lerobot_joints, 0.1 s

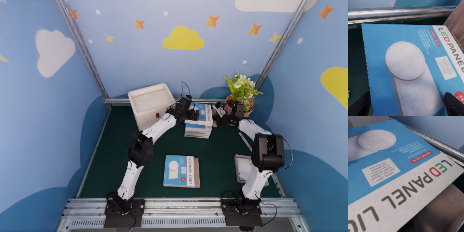R joints -1 109 79 -11 -40 -29, 501 -211 160, 59 62 -51, 72 -69 -2, 0. L joints -36 129 119 -29 1 -21, 501 -66 190, 61 -47 -63, -39 -88 28, 93. Camera -127 59 897, 65 -1 -76, 0 -100 1
{"right_j1.pos": -1.5, "right_j2.pos": 109.5, "right_j3.pos": 78.6, "right_j4.pos": -11.2, "right_j5.pos": -39.7, "right_j6.pos": -29.3, "right_grip.pos": 0, "left_j1.pos": -35.8, "left_j2.pos": 128.8, "left_j3.pos": 118.8, "left_j4.pos": -28.8, "left_j5.pos": 1.2, "left_j6.pos": -20.9, "left_grip.pos": 100}

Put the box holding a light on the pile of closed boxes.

{"right_j1.pos": -0.3, "right_j2.pos": 112.5, "right_j3.pos": 78.7, "right_j4.pos": -7.8, "right_j5.pos": -47.2, "right_j6.pos": -31.1, "right_grip.pos": 0, "left_j1.pos": -37.4, "left_j2.pos": 129.6, "left_j3.pos": 116.9, "left_j4.pos": -22.4, "left_j5.pos": 6.8, "left_j6.pos": -19.8, "left_grip.pos": 100}
